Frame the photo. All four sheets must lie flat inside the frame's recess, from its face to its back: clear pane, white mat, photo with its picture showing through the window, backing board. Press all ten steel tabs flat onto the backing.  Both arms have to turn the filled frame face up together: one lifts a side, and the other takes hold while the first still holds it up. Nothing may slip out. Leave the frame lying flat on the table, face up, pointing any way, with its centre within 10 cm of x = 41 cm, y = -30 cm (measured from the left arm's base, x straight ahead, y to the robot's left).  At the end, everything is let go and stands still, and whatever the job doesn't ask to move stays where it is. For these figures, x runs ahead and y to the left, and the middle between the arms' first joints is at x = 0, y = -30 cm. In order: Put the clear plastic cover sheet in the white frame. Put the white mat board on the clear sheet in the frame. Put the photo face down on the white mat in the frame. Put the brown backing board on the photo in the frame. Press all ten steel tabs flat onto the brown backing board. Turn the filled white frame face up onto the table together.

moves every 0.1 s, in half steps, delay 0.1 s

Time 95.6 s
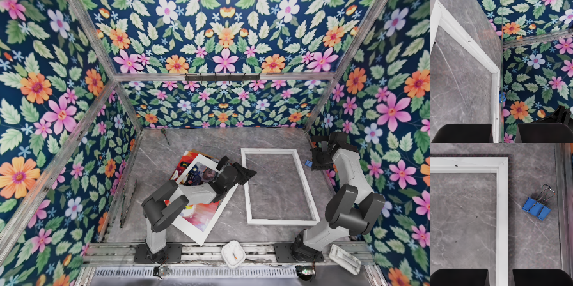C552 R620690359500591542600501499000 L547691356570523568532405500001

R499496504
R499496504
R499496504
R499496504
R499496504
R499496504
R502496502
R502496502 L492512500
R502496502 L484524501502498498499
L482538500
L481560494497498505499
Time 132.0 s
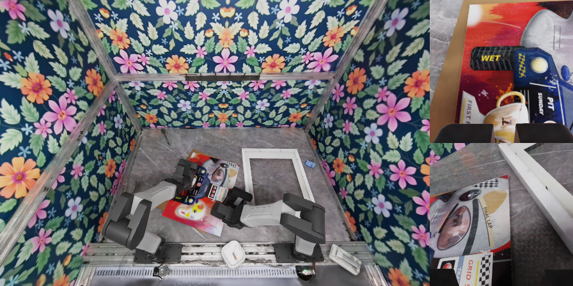C552 R516721333508550586590534472024 L461723357515578561595506469000

L540500486495510487500
L540500486495510487500
L539500488495510485500
L541498488497510485500
L541498488495510485500
L540500486495510487500
L539500488495510485500
L541498488497510485500
L500500500500500500500
L500500500
hold
L504498501
R497500504495500503500 L506502501
R494500507491500504500 L508504502
R490500508492500507500 L511506498
R486498509496500509500 L511506496
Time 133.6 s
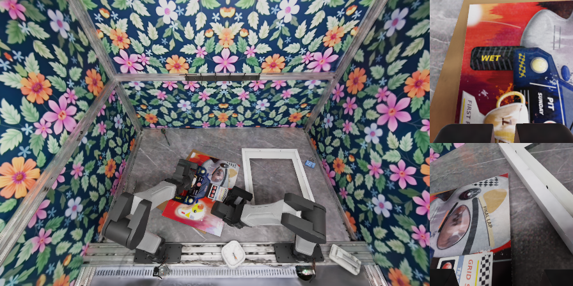C552 R516721333507551585590534472024 L461723357515578561595506469000

R486496509498502510500 L513506495
R486496509500502510500 L517506495
R486490509503502517500 L517506495
R486486509506502522500 L517506495
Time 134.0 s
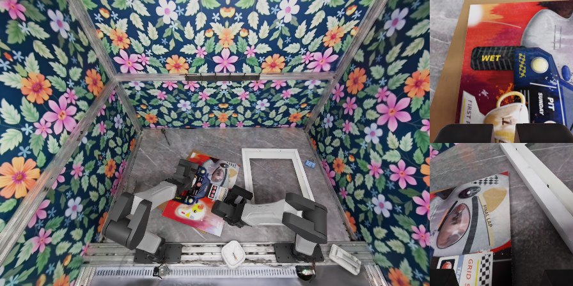C552 R516721333506553585590534472024 L461723357513578562595508470000

R486478509508504528500 L517506495
R483472511510504533500 L517506495
R481462510512504541500 L517506495
R479454512515504548500 L517506495
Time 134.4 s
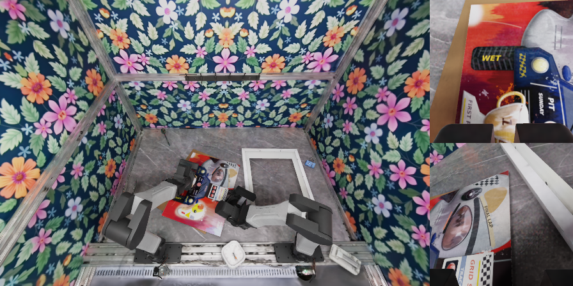C552 R517720333500551586586544474024 L461723357513578562595508470000

R479456512513504537500 L517506495
R477458512511504525500 L517506495
R475458511510504519500 L517506495
R475458511508504518500 L517506495
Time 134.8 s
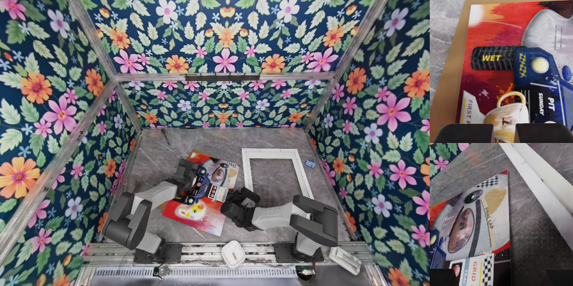C552 R517720333495549587581553475024 L461723357513578562595508470000

R475458511508504518500 L515506495
R475458511508504518500 L517506495
R476460509509504516500 L517506495
R478464510509504516500 L517506495
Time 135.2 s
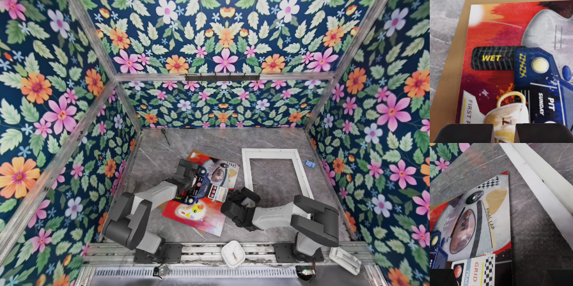C552 R517720333494549587580554475025 L461723357513578562595508470000

R478468510507504514500 L517506495
R480472508506504511500 L517506495
R482478507504502511500 L517506495499504496500
R483482505503502507500 L517506495499504496500
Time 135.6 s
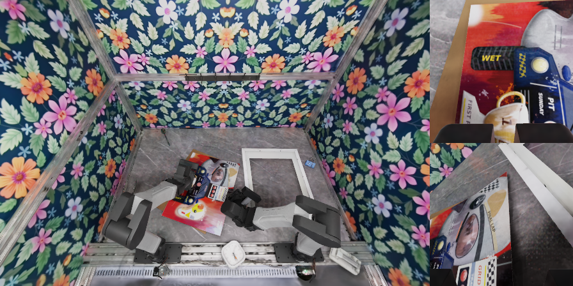C552 R517717334495546588577558474026 L461723357512578562595508471000

R487490501 L517506495499504496500
R496500499 L517506495499504496500
R505510495499498494500 L517506495499504496500
R509512496499498494500 L517506495499504496500
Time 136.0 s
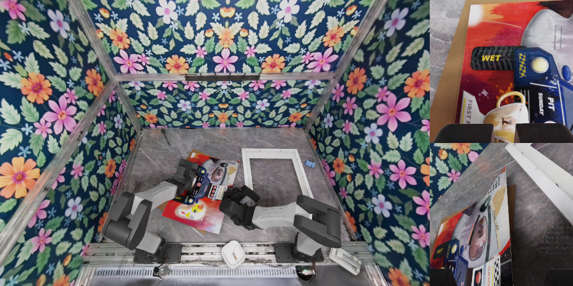C552 R514714335493545589574562475026 L461723357512578562595508471000

R507510495499498494500 L517506495499504496500
R509510496499498494500 L517506495499504496500
R507510495499498494500 L517506495497504495500
R509510496 L517506495497504495500
R509510496 L517506495499504496500
R509510498 L517506495499504496500
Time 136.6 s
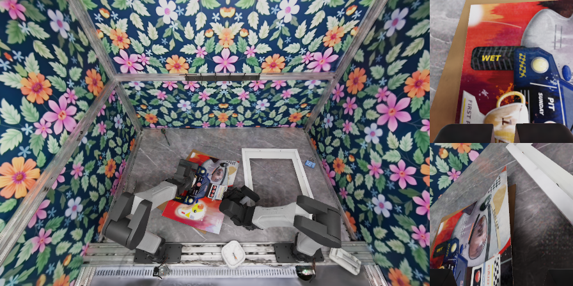C552 R514714335493545589575562475026 L461723357512578562595508471000

R509510498 L517506495497504495500
R507508497 L517506495497504495500
R504506499 L517506495499504496500
R502504500 L517506495499504496500
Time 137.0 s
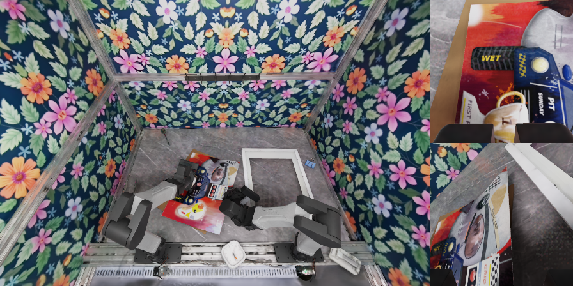C552 R514715335493545589576561475026 L461723357512578562595508471000

L517506495499504496500
L517506495497504495500
L517506495497504495500
L517506495499504496500
R498490502503502513494 L517506495499504496500
R495478503509502526494 L517506495497504495500
R493468503512502539493 L517506495499504496500
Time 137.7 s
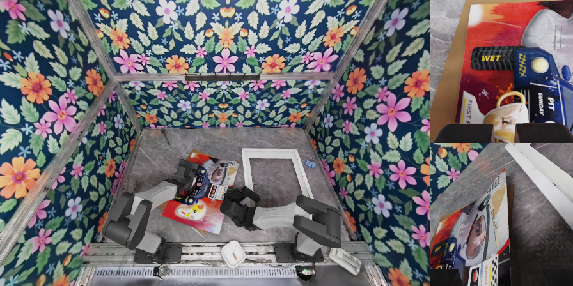C552 R514715335492544590574563476019 L461723357512578562595508471000

R491460504513500544500 L517506495499504496500
R491460504511500543492 L511496498497504495500
R491466502510500539500 L505486503497504495500
R494478501505500526490 L507466508499504494500
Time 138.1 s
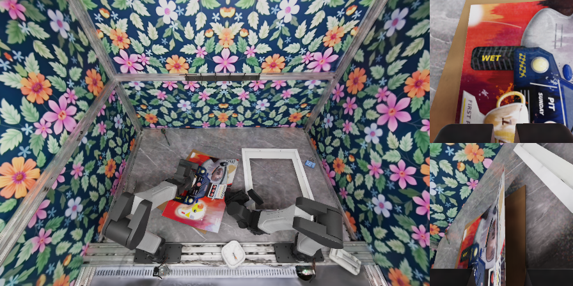C552 R513711335483532593558580483008 L461723357512578561595508470000

R496492499500500512495 L508450512501504494500
R498498500498500508500 L504430521507502495500
R498496502498500508500 L501412535513500495500
R498496502499500506500 L489402563523504486515
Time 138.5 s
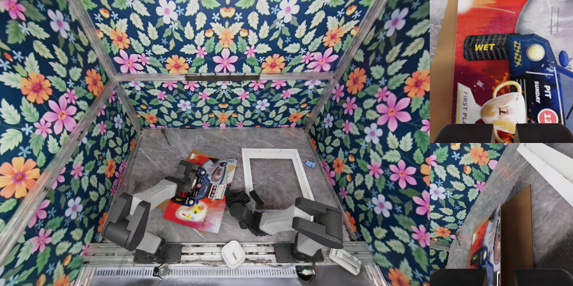C552 R513709335481530594553583484001 L461723351513585551594505467000

R498496502499500506500 L480396588531506480515
R498496502 L458404602532514474528
R496496501 L446414603530522472512
R496498499 L434424601530526472507
